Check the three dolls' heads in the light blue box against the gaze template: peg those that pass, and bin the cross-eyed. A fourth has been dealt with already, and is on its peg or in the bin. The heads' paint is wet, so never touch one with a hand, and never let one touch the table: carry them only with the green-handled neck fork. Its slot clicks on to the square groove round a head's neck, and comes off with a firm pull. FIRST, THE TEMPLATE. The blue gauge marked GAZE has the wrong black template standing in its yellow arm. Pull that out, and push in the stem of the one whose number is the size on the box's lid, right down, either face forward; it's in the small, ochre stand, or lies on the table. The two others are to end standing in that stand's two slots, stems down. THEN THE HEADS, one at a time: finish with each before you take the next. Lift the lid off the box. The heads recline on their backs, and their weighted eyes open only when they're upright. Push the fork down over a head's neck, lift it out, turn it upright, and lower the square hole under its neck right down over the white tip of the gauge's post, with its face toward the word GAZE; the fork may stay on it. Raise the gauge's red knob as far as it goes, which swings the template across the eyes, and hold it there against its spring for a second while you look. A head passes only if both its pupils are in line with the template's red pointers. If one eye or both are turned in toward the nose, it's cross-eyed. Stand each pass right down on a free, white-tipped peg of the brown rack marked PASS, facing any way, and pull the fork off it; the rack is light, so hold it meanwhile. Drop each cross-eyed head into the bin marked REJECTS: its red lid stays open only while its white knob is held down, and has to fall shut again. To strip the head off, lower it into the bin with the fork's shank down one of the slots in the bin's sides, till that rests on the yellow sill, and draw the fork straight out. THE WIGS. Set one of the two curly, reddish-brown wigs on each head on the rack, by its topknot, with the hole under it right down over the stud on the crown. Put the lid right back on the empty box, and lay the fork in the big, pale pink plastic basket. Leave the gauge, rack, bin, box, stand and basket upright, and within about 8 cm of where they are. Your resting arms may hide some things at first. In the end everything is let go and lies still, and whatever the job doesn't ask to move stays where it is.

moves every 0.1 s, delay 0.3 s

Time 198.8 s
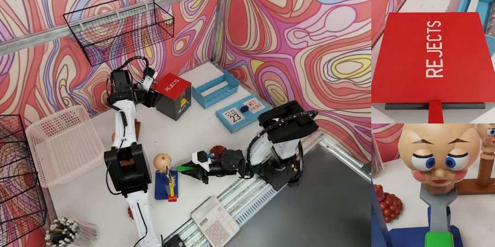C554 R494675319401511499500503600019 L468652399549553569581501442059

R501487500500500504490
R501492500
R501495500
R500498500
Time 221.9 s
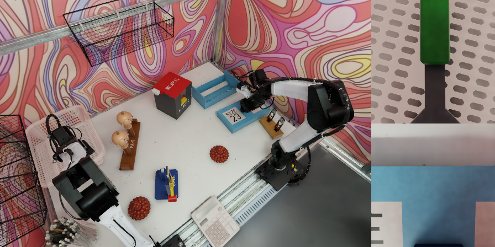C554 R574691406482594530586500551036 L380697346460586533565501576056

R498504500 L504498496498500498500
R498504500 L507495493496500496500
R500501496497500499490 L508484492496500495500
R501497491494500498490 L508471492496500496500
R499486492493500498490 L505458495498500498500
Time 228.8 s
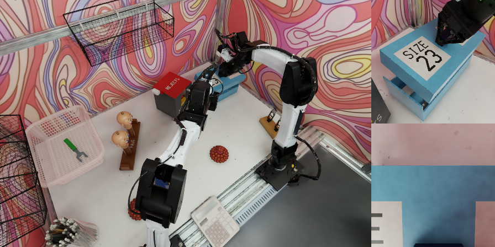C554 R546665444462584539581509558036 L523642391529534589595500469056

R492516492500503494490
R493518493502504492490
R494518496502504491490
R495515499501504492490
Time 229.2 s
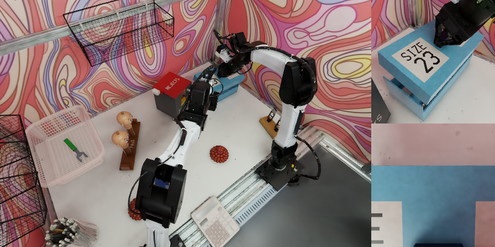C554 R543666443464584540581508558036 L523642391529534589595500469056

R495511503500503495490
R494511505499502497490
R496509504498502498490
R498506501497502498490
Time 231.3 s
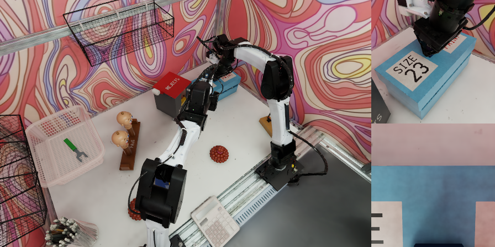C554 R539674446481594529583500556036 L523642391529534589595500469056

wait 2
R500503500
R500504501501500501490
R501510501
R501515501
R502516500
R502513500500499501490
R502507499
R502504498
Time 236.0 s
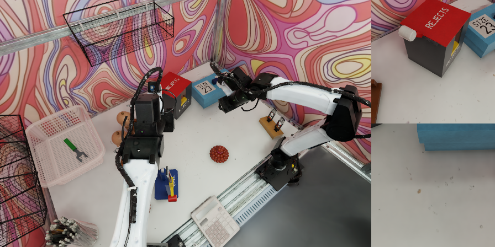C554 R544666385473583549585497552056 L475627346499553585600500501056

R493496458520515529500 L472559429484486498496
R492500458517512530500 L476562430484486498500
R492505461514510528495 L482568433484486497500
R492509462511508525495 L485572436484486496500
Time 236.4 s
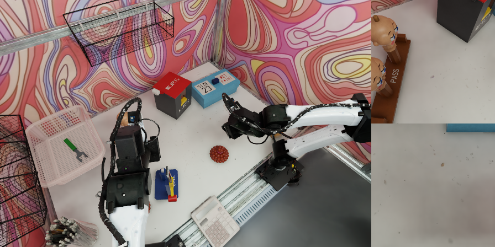C554 R545671366464570562585497552056 L465635325489559580599500514055

R492512468509506521500 L488575441485487496500
R491512471508503518500 L490575445486487496500
R490510478507502516500 L494571454488489496500
R488510481507500513500 L496567462489490496500
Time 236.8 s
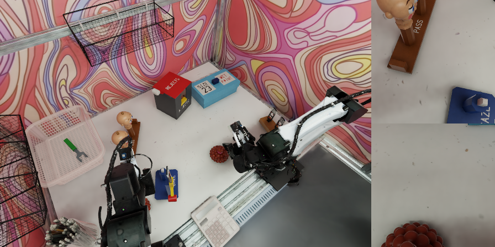C554 R544679349455557569584500555051 L460651304479566572596500528053

R489505489506499509500 L497559473491492497500
R490501493504499507500 L496552481493494497500
R489495496502499508500 L497540487493495497500
R489494496502499508500 L497531491494497498500
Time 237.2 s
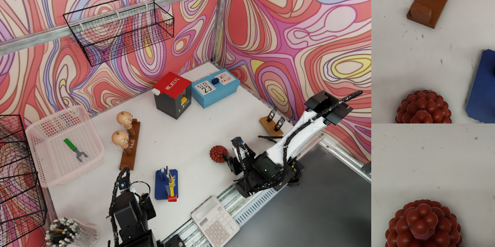C554 R544687342453549573583496556051 L457672289471572563591500542053

R489493496502499508500 L500520496496499498500
R490493496502499508500 L500515498497499499500
R490492496502499508500 L499511499
R490492496502499508500 L499511499
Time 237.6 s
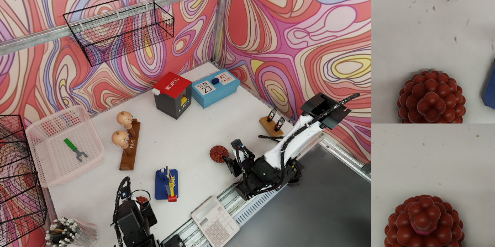C554 R544688342453549573583496556051 L456680286470575559589500545053

R491493497502499507500 L499511499
R493495498501500505500 L499511498
R495496498500500504500 L499509498
R497497498 L499505499
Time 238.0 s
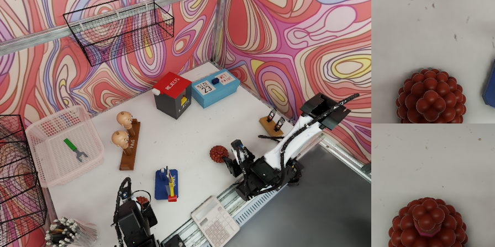C554 R543687342450546574582498557051 L457681286470575559589500545053

R497498498 L499502500
R498499498
R499499499
hold
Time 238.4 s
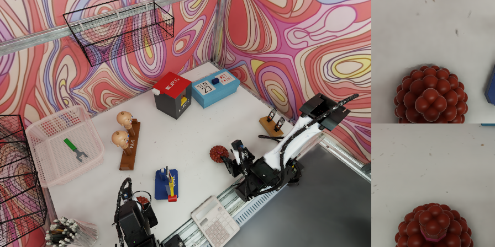C554 R542686341449544574582500557051 L457682286470576558589500545053

hold
hold
hold
R489502498499497501500
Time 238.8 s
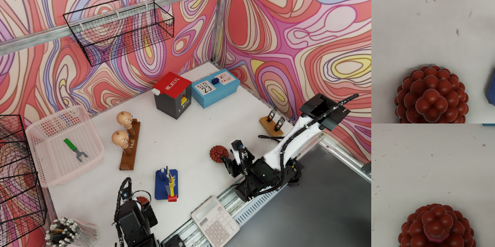C554 R541686341449544574582501557051 L457683286470576558589500545053

R477504496498494502500
R473506503498494503500
R474507512500495503500
R482510518501497501500
R488510519501499500500
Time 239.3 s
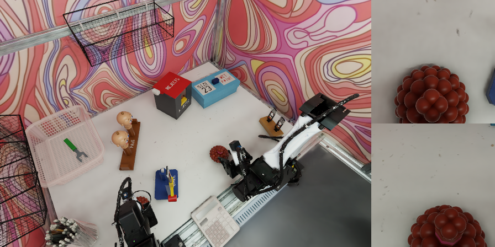C554 R538686340446544572581503559051 L457683286470576558589500545053

R496510515500500498500
R503511512499501497500
R504510506499500497460
R504509503498499497460
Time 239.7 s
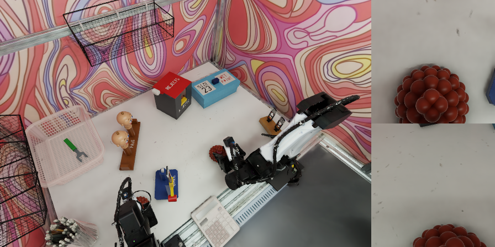C554 R534689348447542574582502557051 L457683286470576558589500545053

R502508501498499497468
R502508501498499498475
R502508501498499498475
R502508501498499498475
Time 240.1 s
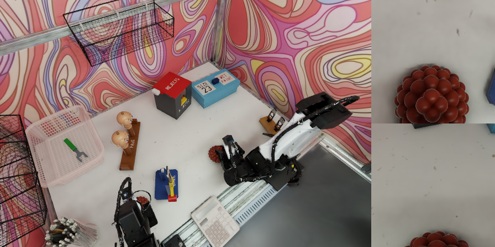C554 R534689349448542575582501557026 L457683286470576558589500545053

R509503502500499493490
R516499503502499488490
R505483497502494487490
R491468490502490488490
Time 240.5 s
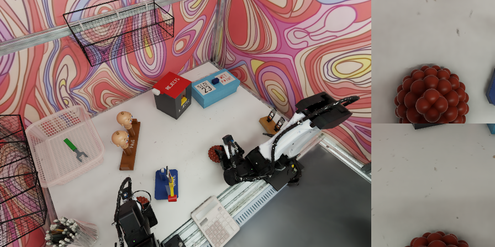C554 R534689349448542574582501557026 L457683286470576558589500545053

R458449481501482495490
R434438476500476501490
R422439477500473503490
R415441477500471505490
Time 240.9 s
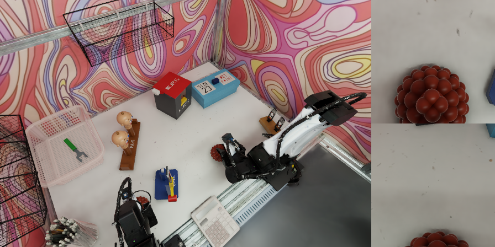C554 R534684348447546572579494561026 L457683286470576558589500546053

R413446478500470504490
R413451480501469503490
R414454482500469503490
R415455483500469503490
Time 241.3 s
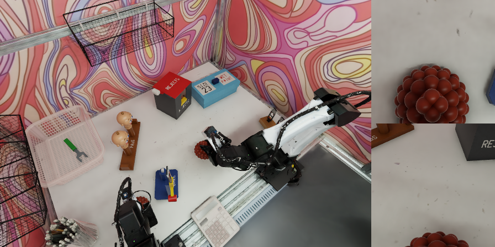C554 R510667343432547556562496579026 L457683286470576558589500546053

R416455485499469503490
R417456486499469503490
R421459491498470503490
R425463494498471502490
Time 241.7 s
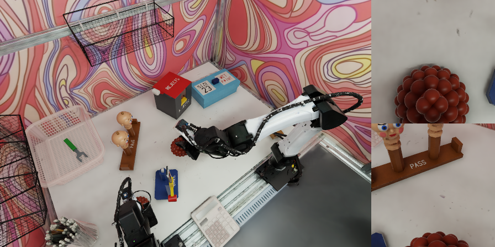C554 R485657342421549537540496592026 L457683286470576558589500546053

R433468498499475502490
R439471500499479503490
R451476501500484504490
R459479503500488505490
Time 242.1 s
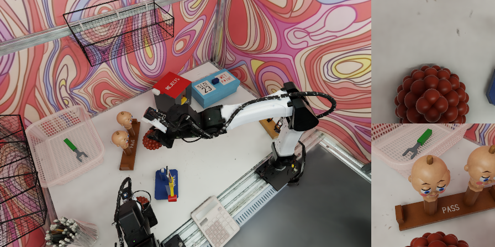C554 R462647344414548519521499598026 L457683286470576558589500546053

R473485502500493505490
R482487502500497505490
R490489499500498505490
R491487497500498505490
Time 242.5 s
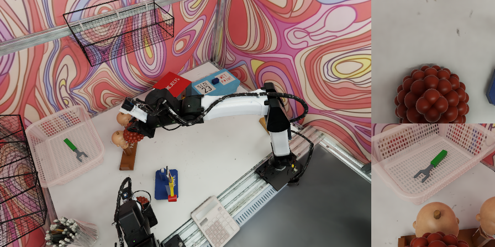C554 R446641347411545508508499600026 L457683286470576558589500546053

R492486497500498505490
R492486497500498505490
R492486497500498505490
R492487497500498505490
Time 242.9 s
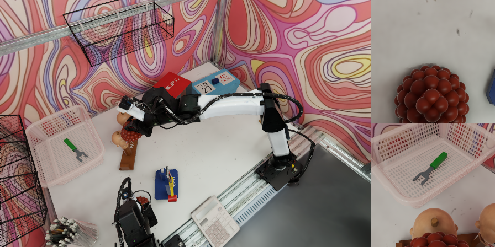C554 R445641348411546508508499600026 L457683286470576558589500546053

R493488498500498504490
R495492498500499503490
R497494499
R499497499
R499498499
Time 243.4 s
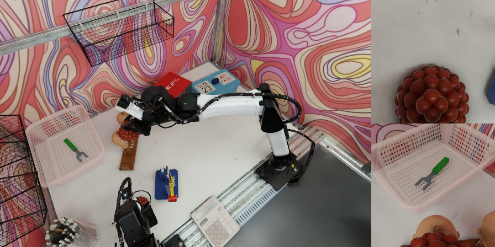C554 R444639347410543506507500600026 L457683286470576558589500546053

R499498500
hold
hold
hold
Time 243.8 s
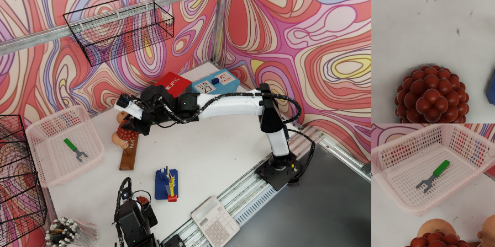C554 R443638347410543506507500600026 L457683286470576558589500546053

hold
R497504500500500499490 L496499508503501502500
R495507500500500497490 L492497517507502504500
R486506501 L488504523508501504500
R480506502499500497490 L485510526507501504500
R478505502500500498490 L488515522504501503500
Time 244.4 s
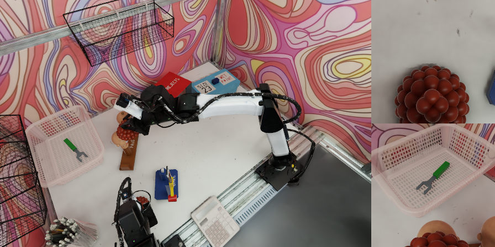C554 R442638347409542506507500600026 L456683286470576558589500546053

R480507502500500498490 L491515519503502502500
R486512502500500498490 L496513512502502501500
R491515502 L500512506500502500500
R496517501499500497490 L501506504500502500460
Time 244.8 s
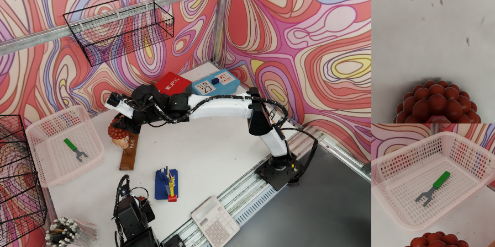C554 R434637348408539506507500600026 L453690290469576557588500547053

R498514501499500497490 L501502504501502500460
R500509501 L501503502500502500466
R501504501 L502503501500502500475
R501504501 L501503501500502500475
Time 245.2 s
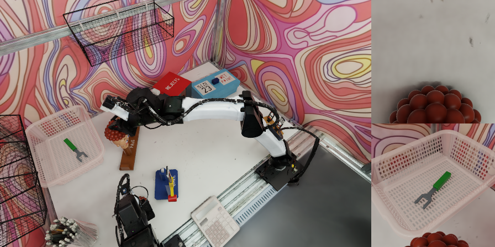C554 R431641348409540506507500600026 L452692292470576557588500547025

R501503501 L501503501500502500475
R501503501 L504500496498502499490
R501503501 L508496492496502498490
R501503501 L506473505504504499490
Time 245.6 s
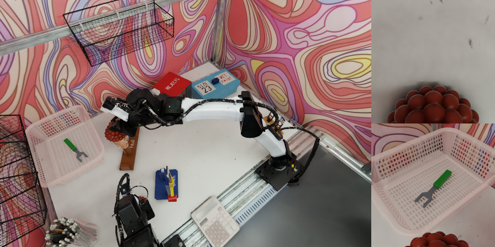C554 R431641348409541506507500600026 L452692292470576557588500547025

R501504501 L504450520512507500490
R501504501 L498419546529512506490
R501503501 L495401564542517511490
R501503501 L491402563546520516490
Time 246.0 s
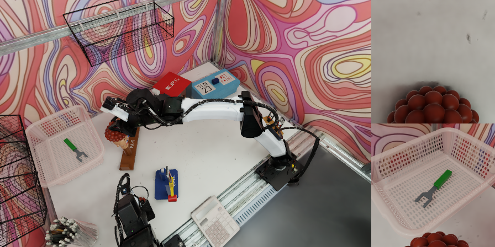C554 R431641348409541506506500600026 L453690292472577557589499546025

R501503501 L489403556547521519490
R501503501 L486415541540518521490
R501503500 L486427529534515521490
R501503499 L487450519524510516490
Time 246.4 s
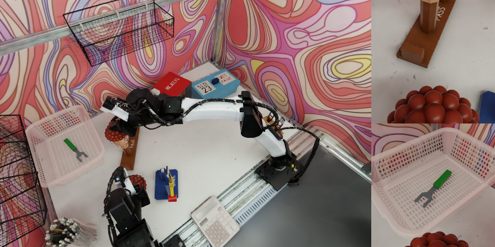C554 R431641348409541506507500600026 L449667308476549584595493532025

R500503499 L488468512516506512490
R500502499 L493484508508504507490
L497492505504502503490
L500492503503502503490
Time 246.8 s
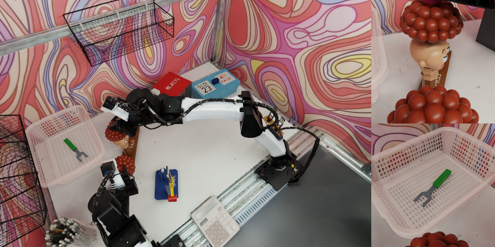C554 R431642348409541506507500600026 L443654314477526594597498524025

L501491502503501503490
L501490501504501503490
L501489501504501503490
L501490502504501503490
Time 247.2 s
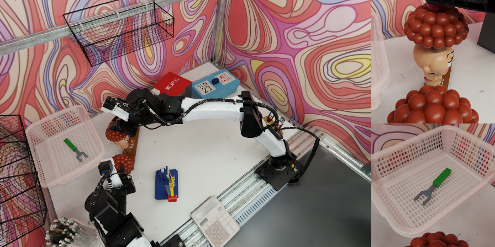C554 R431642348409542506507500600026 L441655315478526594597499523025

L501490502504501503490
L501491502503501502490
L501494501
L501496501
L501496501
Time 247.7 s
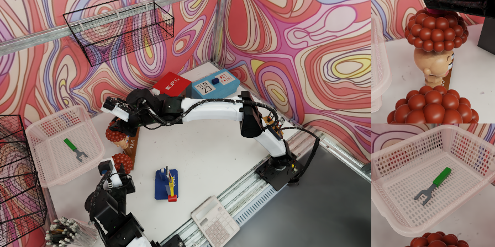C554 R431642348409542506507500600026 L441654315478524594597500523025

L501497500
L501498500
L500498500
hold
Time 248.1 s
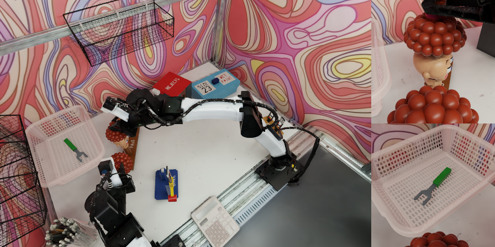C554 R431642348409542506507500600026 L441654315478523595597500523025

hold
R500500501
R499502501
R499504501501500499490
R498507501
R498509501
R498509501501500498490
R499509501
R499510501
R499508501501500499490
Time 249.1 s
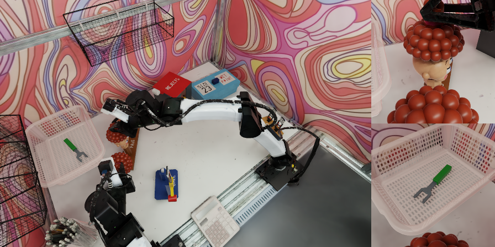C554 R431645348410543506507500600026 L442653315478523595597500522025

R500508500
R500507501
R500507501
R500506501
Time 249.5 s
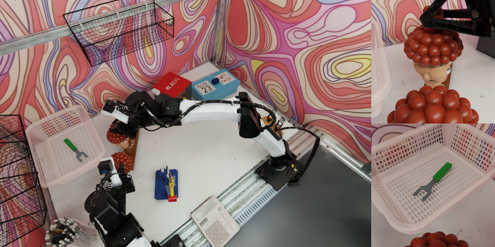C554 R430646348410544506507500600026 L441653315478522595597500522025

R500506501
R499505501
R499502501
hold
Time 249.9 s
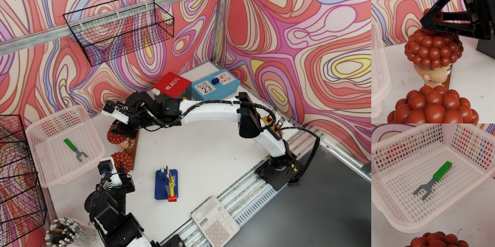C554 R431647348411545506507500600026 L441653315478522595597500522025

hold
hold
hold
hold
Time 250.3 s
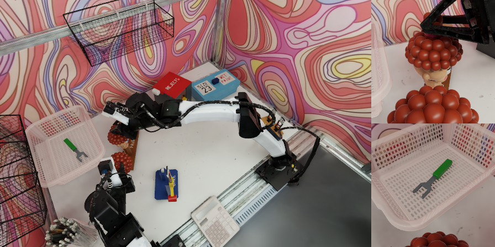C554 R430648349411544506507500600026 L442653315478523595597500522025

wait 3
R500501500
R500502500500500499490
R500502500
R500502500500500499524
R500501499500500499524
R500500500500500499521
hold
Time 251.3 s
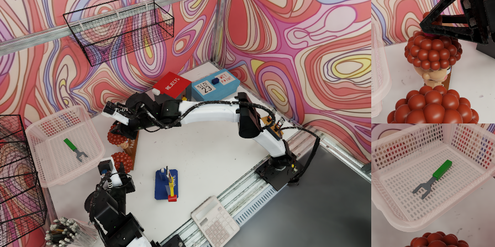C554 R430648349411544506506499600027 L442653315478523595597500522025

hold
hold
R501497500
R501497500
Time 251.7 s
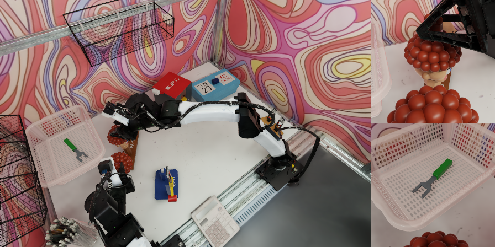C554 R430649349411545506506499600049 L442653315478523595597500522025

hold
hold
R504496499
R507493499
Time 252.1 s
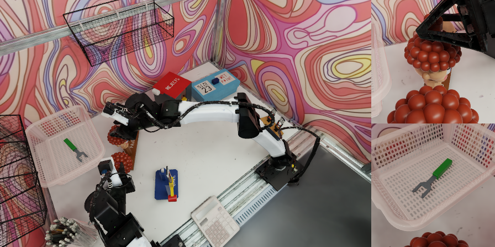C554 R430649349411545506506499600049 L442653315478523595597500522025

R512485498 L499502499497499498490
R518476496499499501500 L499504499494498496490
R525459497500497506500 L497496504490497496490
R530441499500494513500 L495489507487496495490
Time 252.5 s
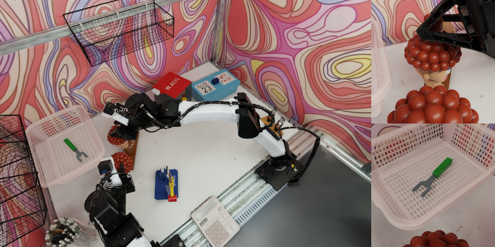C554 R430649348411546506506499600049 L442653315478523595597500522025

R539435510500492520500 L494480516485496496490
R543436522501490526500 L493478520483496496490
R549454531502491526500 L493480525481497496490
R550468533504491525500 L493483527479497496490
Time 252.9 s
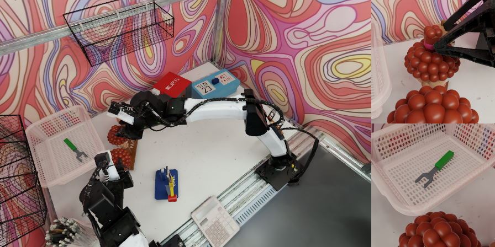C554 R439644348411545502503500600049 L441645319478530593597499523025

R549485525504492521500 L494487529478498496490
R546493517504492518500 L495490531477498496490
R540496508503494514500 L494497534476499496490
R535496503503495511500 L494502535475499496490
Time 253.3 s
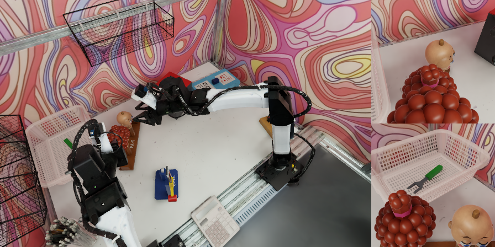C554 R453641361405533500500501600049 L439634330481542589597498522025

R526491499502497508500 L494510536475500496490
R520490498502498506500 L495516537475500496490
R512486497502499505500 L496525537476500497490
R509485497502499505500 L496530537477500497490
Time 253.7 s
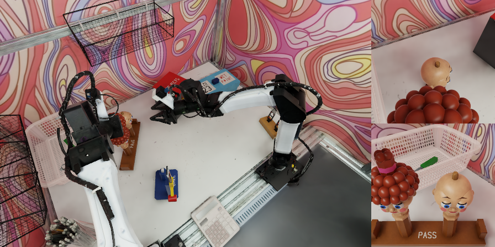C554 R466650367404528497498501600049 L437625348484559579598499520025

R507485497501499505500 L494536538481500498490
R507486497501499505500 L492538540484500499490
R507485497501499505500 L492539535489500500490
R507486497501499505500 L493537531494500501490
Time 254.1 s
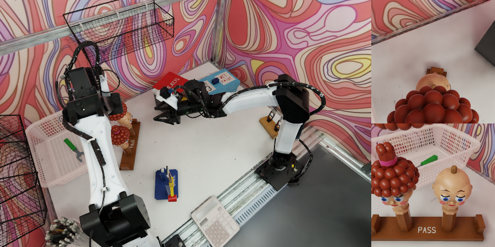C554 R468650367404528497498501600049 L435627363487570570598499518025

R506487498501499504500 L496536517495500501490
R503490499501499503500 L497529511
R501497499 L498526504497500501490
R500502500 L499525499495500500490
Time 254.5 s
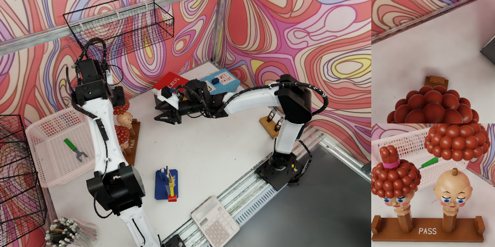C554 R469647367403525497497500600049 L433637376489576564599499517025

R500504500 L499516498497500501490
R500504500 L499508499
R500503500 L499507498
R500503500 L499503498
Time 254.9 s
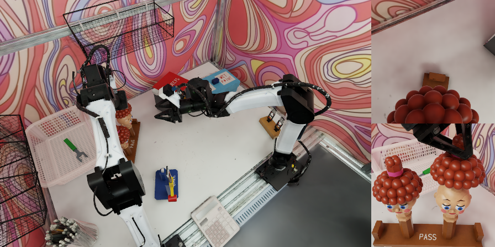C554 R469645366403523497496499600049 L433643376490578562599499517025

R500503500 L499502498
R500503500 L499501498
R500503500 L499499498
R500503500 L500497498
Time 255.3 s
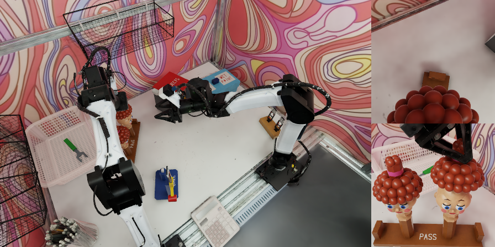C554 R469645366403523496496499600049 L433645377490578561599499517025

R500503500 L500495499
R500503500 L501496499
R500503500 L501497500
R500503500
